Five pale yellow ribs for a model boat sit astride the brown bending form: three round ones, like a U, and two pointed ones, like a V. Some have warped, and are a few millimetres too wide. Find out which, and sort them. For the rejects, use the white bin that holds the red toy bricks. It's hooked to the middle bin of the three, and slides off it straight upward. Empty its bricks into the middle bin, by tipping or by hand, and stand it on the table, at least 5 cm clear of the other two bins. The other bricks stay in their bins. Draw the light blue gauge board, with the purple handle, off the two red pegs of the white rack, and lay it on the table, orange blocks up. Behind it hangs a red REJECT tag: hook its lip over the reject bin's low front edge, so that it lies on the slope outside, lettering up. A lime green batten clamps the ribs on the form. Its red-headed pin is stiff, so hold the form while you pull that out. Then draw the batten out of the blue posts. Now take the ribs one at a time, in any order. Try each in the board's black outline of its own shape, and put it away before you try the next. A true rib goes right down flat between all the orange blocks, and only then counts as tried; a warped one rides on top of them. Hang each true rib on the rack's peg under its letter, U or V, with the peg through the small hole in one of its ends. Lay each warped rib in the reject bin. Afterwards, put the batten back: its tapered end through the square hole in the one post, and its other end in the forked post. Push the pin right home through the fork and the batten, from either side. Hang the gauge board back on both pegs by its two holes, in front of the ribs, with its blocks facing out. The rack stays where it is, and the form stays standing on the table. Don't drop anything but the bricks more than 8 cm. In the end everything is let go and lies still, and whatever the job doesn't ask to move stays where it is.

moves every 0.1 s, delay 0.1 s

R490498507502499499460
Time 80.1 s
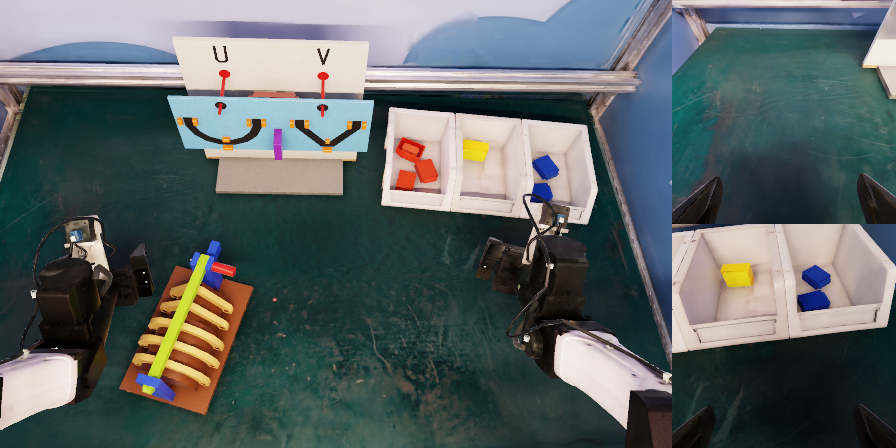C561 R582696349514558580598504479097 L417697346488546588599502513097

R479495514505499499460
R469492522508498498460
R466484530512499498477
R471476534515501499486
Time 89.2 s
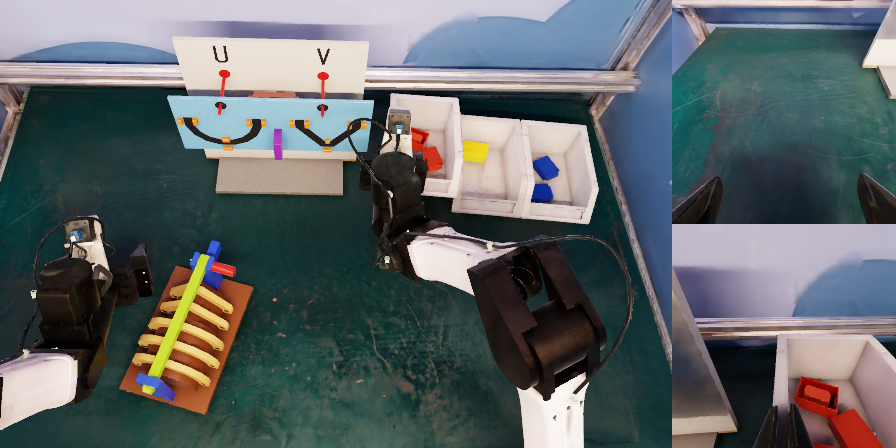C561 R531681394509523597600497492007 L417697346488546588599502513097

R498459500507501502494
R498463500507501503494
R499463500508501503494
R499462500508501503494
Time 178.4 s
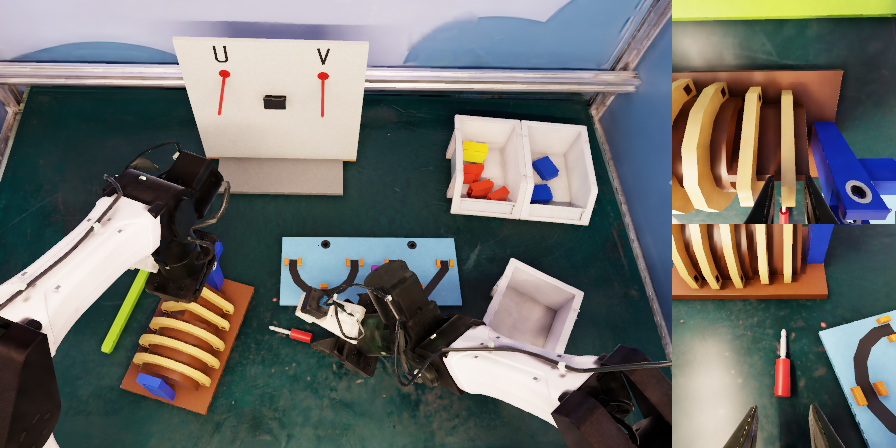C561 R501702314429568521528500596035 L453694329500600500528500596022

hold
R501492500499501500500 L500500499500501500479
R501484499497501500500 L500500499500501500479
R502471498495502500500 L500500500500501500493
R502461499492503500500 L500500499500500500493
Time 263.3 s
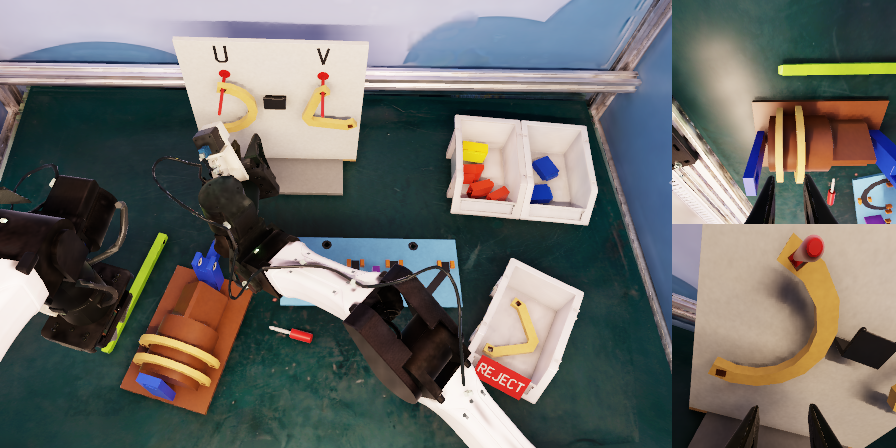C561 R470677385500508600593464503033 L432677308500600500528500596021

R532448505509501510500 L509504500
R537459519508502507500 L518508500
R526467516506501506500 L517508500
R512472506505498504500 L519512500
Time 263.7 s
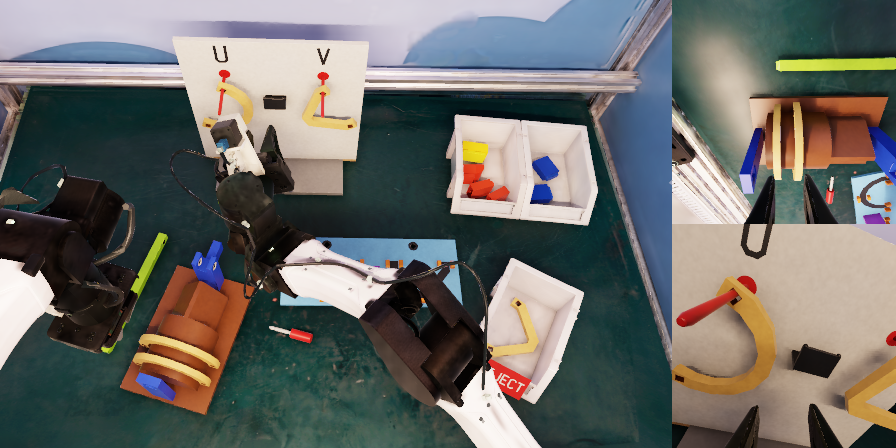C561 R480670389504503600595469497033 L436677307500600501529499596021

R499474495504496503500 L519514500
R492474491504495503500 L520515500
R493472491505496504500 L519515501
R494471491505497504500 L512512501
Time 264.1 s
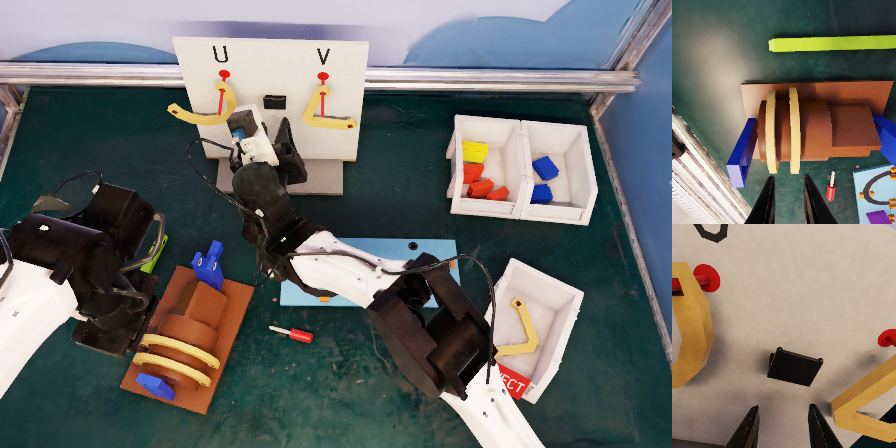C561 R482671390504504600595469497033 L441679307500600501529499596021

R495473492505497504500 L510511501
R497479494504498503500 L509510500
R499489498 L510510500
L510511499
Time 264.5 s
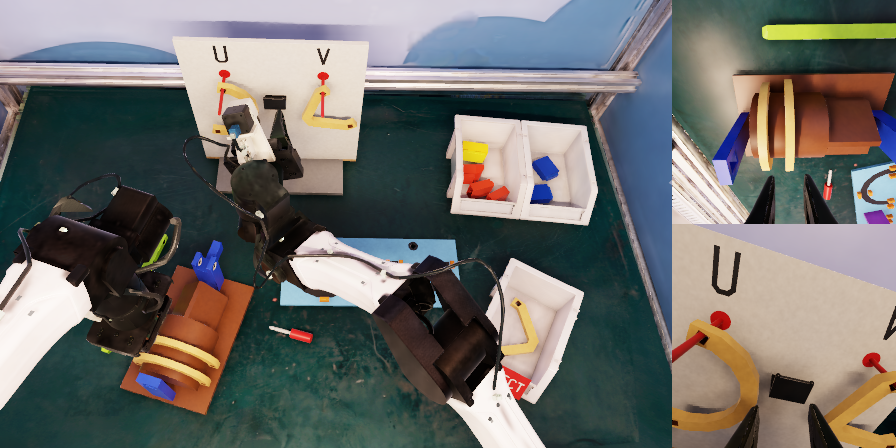C561 R480662388501499600596473499033 L444681308501600502528498596021

R501507501 L509511499
R501508501 L509511499
R501508501 L507510499
R500506501 L504508499
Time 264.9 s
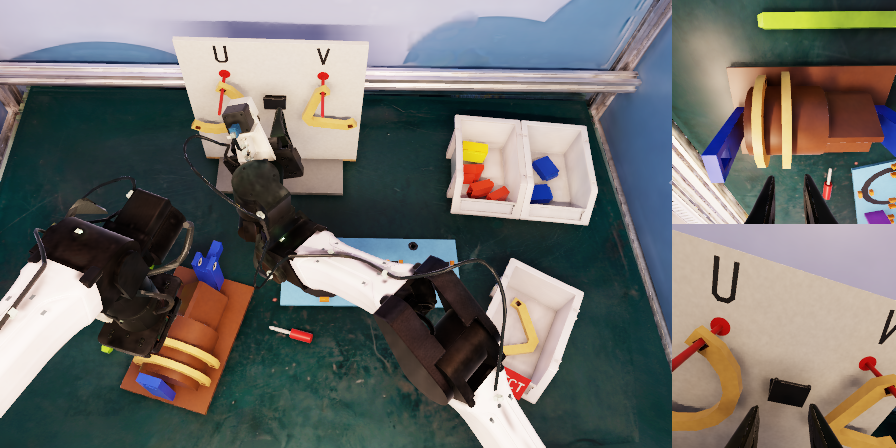C561 R480662388501499600596473499033 L447682308501600502527498596021

R500505501 L502507498
R500505501 L501507498
R500505501 L501507498498501502500
R500505501 L501507498498501502500
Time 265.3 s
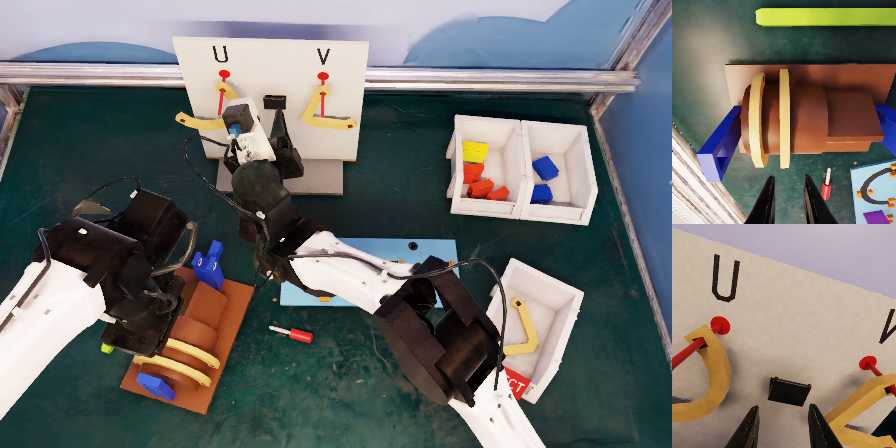C561 R480662388501499600596473499033 L447683308501600502527498596021

R499504501 L501506498
R499504501 L500503499
R499504501
R499504501
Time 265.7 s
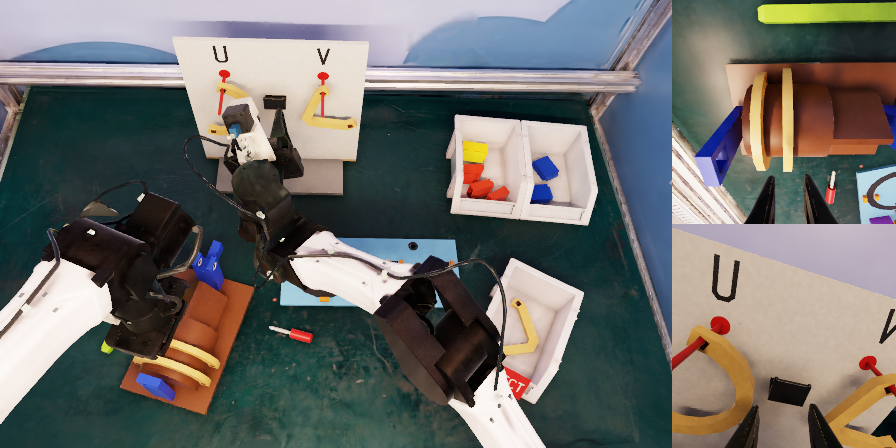C561 R480662388501499600596473499033 L448684308500600500528500596021

R500504501
R500504501
R499504501
R499504500
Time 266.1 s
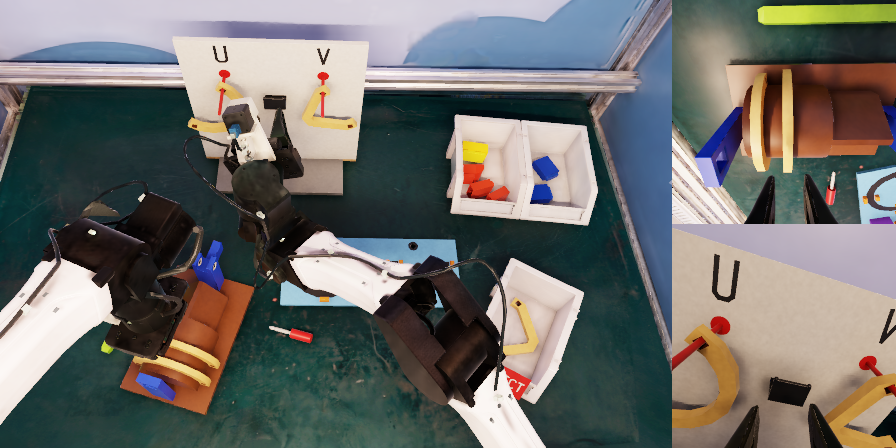C561 R480662388501499600596473499033 L447684308499600500528500596021

R499503500
R500503501
R500503501
R500502501
